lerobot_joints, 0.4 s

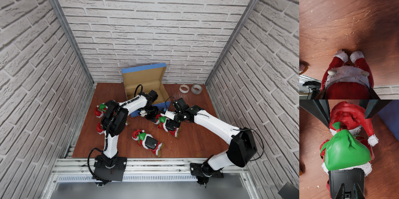R joints 38 89 67 -45 -9 -32, 266 -66 130, 20 35 -92, 94 -34 7, 14. L joints -31 111 85 -55 26 -107, 297 32 93, -12 -45 -88, 96 -28 1, 48. Camera -135 83 886, 61 1 -79, 7 -100 4
{"right_j1.pos": 38.0, "right_j2.pos": 88.6, "right_j3.pos": 66.6, "right_j4.pos": -45.3, "right_j5.pos": -9.3, "right_j6.pos": -31.8, "right_grip.pos": 15, "left_j1.pos": -31.4, "left_j2.pos": 111.3, "left_j3.pos": 84.8, "left_j4.pos": -54.8, "left_j5.pos": 26.4, "left_j6.pos": -107.5, "left_grip.pos": 51}

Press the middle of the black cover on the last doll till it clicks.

{"right_j1.pos": 38.8, "right_j2.pos": 89.6, "right_j3.pos": 71.4, "right_j4.pos": -55.6, "right_j5.pos": -5.5, "right_j6.pos": -32.5, "right_grip.pos": 16, "left_j1.pos": -31.4, "left_j2.pos": 111.3, "left_j3.pos": 84.8, "left_j4.pos": -54.8, "left_j5.pos": 26.5, "left_j6.pos": -107.5, "left_grip.pos": 46}
